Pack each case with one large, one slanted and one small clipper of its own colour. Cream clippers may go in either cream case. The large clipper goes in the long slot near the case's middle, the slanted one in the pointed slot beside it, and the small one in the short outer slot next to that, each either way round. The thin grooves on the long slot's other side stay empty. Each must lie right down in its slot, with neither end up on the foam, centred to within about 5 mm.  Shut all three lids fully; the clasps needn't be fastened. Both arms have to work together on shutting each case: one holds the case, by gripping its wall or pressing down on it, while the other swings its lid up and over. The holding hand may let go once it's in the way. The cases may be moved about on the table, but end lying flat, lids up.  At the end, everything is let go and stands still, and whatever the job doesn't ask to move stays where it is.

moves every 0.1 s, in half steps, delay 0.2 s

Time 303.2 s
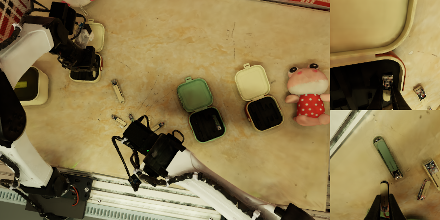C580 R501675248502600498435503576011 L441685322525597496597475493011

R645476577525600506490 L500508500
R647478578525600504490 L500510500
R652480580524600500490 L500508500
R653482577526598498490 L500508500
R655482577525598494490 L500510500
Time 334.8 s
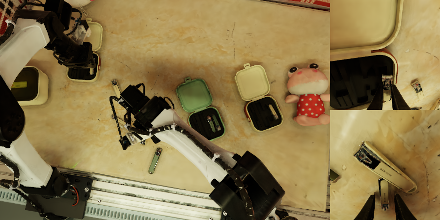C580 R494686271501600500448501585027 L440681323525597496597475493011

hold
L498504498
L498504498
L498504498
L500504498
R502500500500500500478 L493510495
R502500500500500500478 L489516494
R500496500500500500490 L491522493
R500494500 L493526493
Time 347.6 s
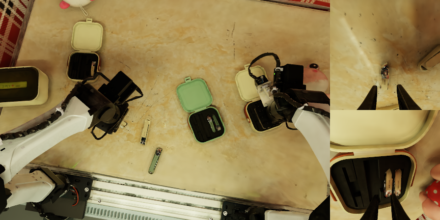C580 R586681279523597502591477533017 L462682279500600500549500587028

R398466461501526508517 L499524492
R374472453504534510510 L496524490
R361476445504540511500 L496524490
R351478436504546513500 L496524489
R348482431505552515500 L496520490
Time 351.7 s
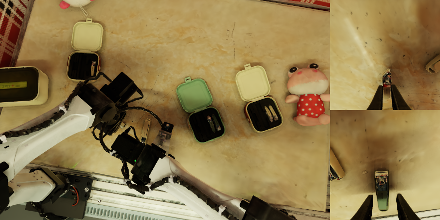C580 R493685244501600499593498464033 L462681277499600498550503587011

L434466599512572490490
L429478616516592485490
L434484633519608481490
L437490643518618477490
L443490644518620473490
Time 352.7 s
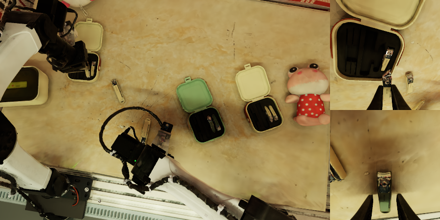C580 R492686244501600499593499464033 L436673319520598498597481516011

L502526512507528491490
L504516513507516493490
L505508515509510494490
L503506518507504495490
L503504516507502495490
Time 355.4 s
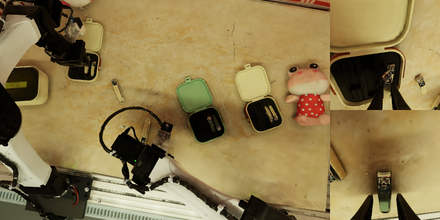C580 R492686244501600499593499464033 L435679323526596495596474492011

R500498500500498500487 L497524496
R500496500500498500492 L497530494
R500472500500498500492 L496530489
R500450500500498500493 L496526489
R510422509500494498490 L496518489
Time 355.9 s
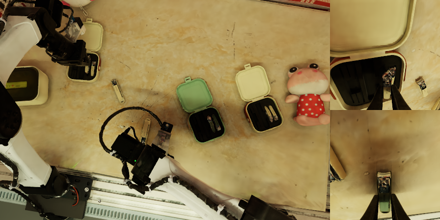C580 R493686244501600499593499464017 L435680324526597496596474491011

R515400518502488500490 L496514490
R546408541501474496490 L496514489
R577426558501462492490 L496514489
R609450579499448484490 L496512489
R624464584499434480490 L497506494
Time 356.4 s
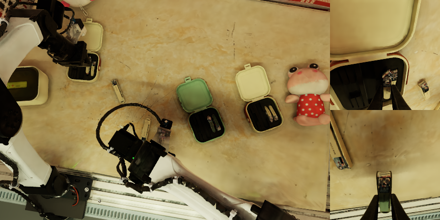C580 R494678244503600497595496469017 L435681324526597497596474491011

R626468586501424480490 L497504496
R629470588503418479490
R621472581505420479490
R612474576507424481490
R581492559508440486490
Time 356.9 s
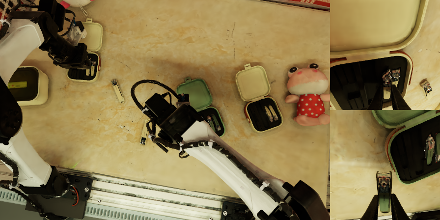C580 R519675263518598498598482503017 L435683323525597495596474492011

R555506547509452492490
R522514535510468498490
R507514527511480502490
R498504525511490504490
R497496521509494505490
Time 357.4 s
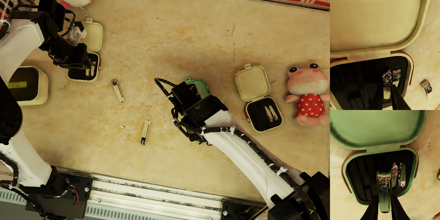C580 R534678270527596503591474531017 L435683323525597495596475492011

R497492519509496503490
R499490516507498503490
R500490514507500503490
R502490512
R500490510
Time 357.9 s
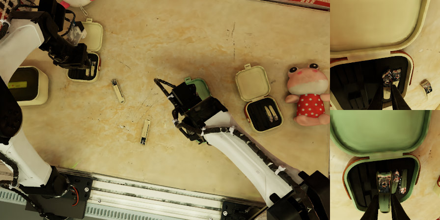C580 R533680271526597506590474534017 L435683323525597495596475492011

R499490508
R499490506
R501490504
R498492502
R498492502
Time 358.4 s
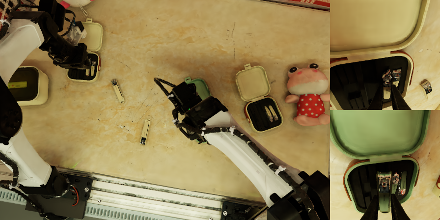C580 R533680272525597507590474534017 L435683323525597495596475492011

hold
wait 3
R500508500 L496498503
R502516500500498500490 L494496503
R502522500 L492498503
R502526498 L491498506
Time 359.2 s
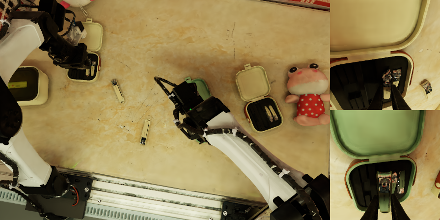C580 R533678272524597508591474534017 L435683323525597495596475492011

R502524498 L491498506
R502522498 L493498505
R502520498 L495500505
R502516498 L497502505
R503516495 L501504506
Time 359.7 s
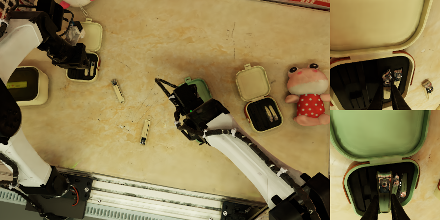C580 R533681272524597509591475534017 L434683323525597495596475493011

R503516495495500497490 L505506505502504500490
R503516495495500497490 L505506503
R503514495495500497490 L507508503
R503514495495500497490 L506506501
R503510495 L506506501
R502506498 L504506501
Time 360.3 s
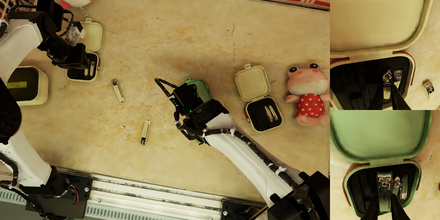C580 R533681272524597509590474534017 L434683323525597495596475493011

L504506501
L504506501
L502504502
hold
hold
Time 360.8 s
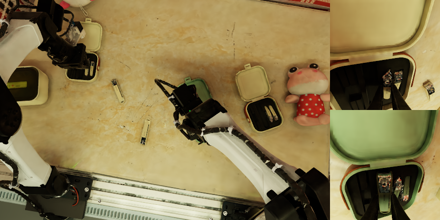C580 R533683272524597508590474534017 L434684323525597495596475492011

hold
R493500497 L502500500500500500514
R489500496 L502500500500500500506
R491502497498500502490 L500494500
R494502499 L498488500
R496502499495500509490 L496474501
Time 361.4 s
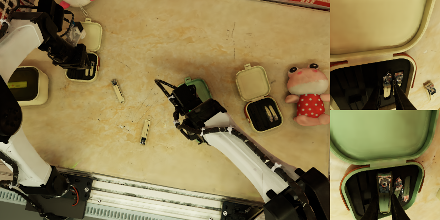C580 R533683272525597508590474534017 L434684323525597495596475492018

R498504500494500515490 L494460503
R496504499493500519490 L511438492501490506500
R500506498491502520490 L529420481504482510500
R499506496494500515490 L561420455503466518500
R497506496496500511490 L586422436504452524500
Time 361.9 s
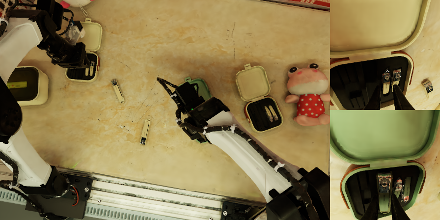C580 R533683272521598506591478535017 L434682323524597494597476493017

R497506494497500509490 L598446420501440528518
R497506494499500506490 L596468423499430533518
R497506494499502506490 L576486436499430531510
R497506494499502506490 L558494449501432528500
R497506496 L526504471503446520500
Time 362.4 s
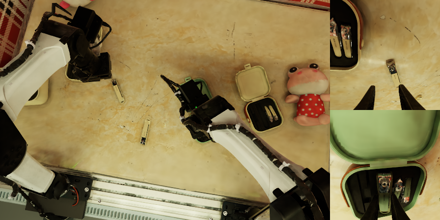C580 R533683272518598505592482536017 L455674309510599496599490514034

R497506496 L504514485502458514500
R497506494 L487514498504470510500
R497506494 L487508504505482507500
R497506496 L489504508505488505500
R497506496 L491500506503492504500
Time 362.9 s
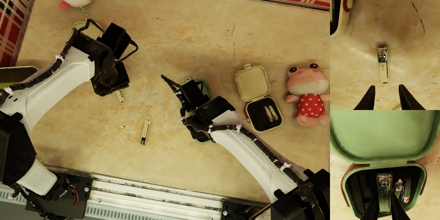C580 R534683272517598505592482536017 L462676302501600496593500536034

R497506494 L490498504503494504500
R497506496 L490498504503494504500
R497506496 L490498502503494504500
R497506496 L492498501501496504500
R497506494 L494498501
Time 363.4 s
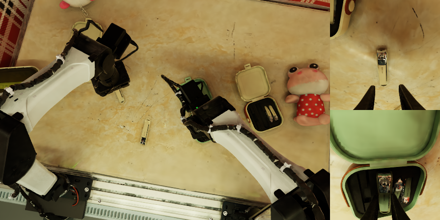C580 R534683272517598505592482536017 L462677303501600498592500538034

R497506494 L496496501
R497506496
R497506496
R497506496
R497506496
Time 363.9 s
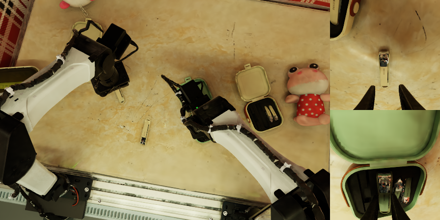C580 R534683272517598505592482536017 L461677303500600499592501539034

R497506494
R497506494
R497506494 L503496504
R497506494 L503496504
R497506494 L503498504
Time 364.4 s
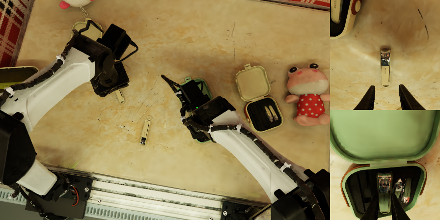C580 R534683272517598505592482536017 L461677303499600498592502539034

R497506494
R497506496
R493502495501500496490 L498506502
R491498495504500489490 L496514503
R489498496506500485490 L494532503502498500500
R489498498506502485490 L492548501
R492500501503504491490 L493554497
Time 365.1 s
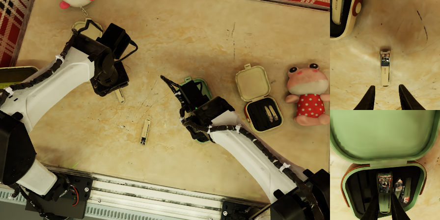C580 R533683272519598506591480536017 L461677303500600498592501540034

R496504503500504498490 L496552499
R499500504499504506490 L498540500
R501500506496504513490 L498532500
R496500503496502513490 L498524498
R498500500497502509490 L495520497
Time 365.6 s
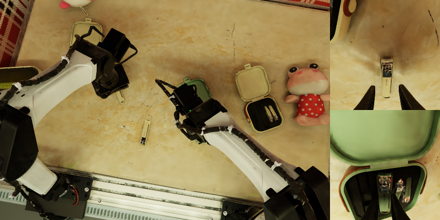C580 R533683272523597507590476536017 L461683304500600499591500540034

L495520493
L493520493
L492520491
L495516493
L497510496
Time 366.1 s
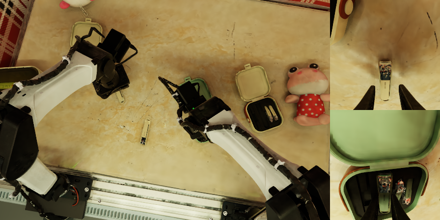C580 R533684272520598505591479535017 L461684304500600500591500540034

hold
hold
hold
hold
hold
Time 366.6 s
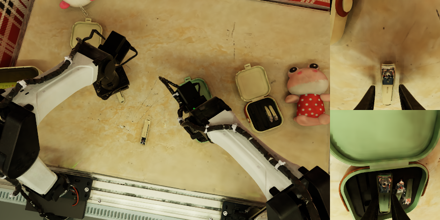C580 R533684272520598506591479535017 L460686304500600499591501541034

hold
R500498500500500502514 L500500498500500500475
R500498500500500502506 L500500498500500500475
R498492500 L500498500500500500487
R493488497 L500494500500500500493
R489472498 L500472500500500500493
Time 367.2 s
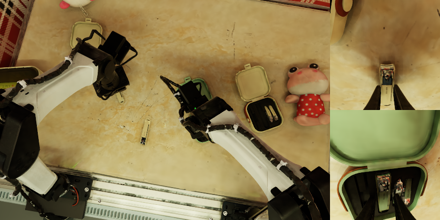C580 R534684272519598505592480534024 L460686304500600499591501541017

R484460499500502500500 L500448500500500500493
R455438496499510504500 L489422508502506498490
R428420494501520508500 L481398521505512493490
R392430486500534510511 L451406545509526484490
R375450471494544511511 L425422560510540476490
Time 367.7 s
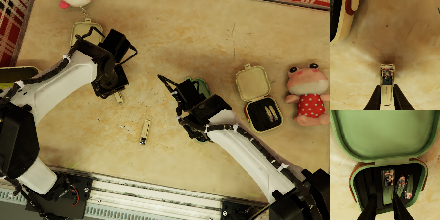C580 R530679272517598504593483533023 L459683303498600497592503540017

R366482462490552510507 L406450569509552470490
R367504458488558510500 L405464573509562468490
R370508461490560510500 L418472575508570466490
R371504467494560511500 L429484573506572464490
R394506476495552509500 L456506550503562469490
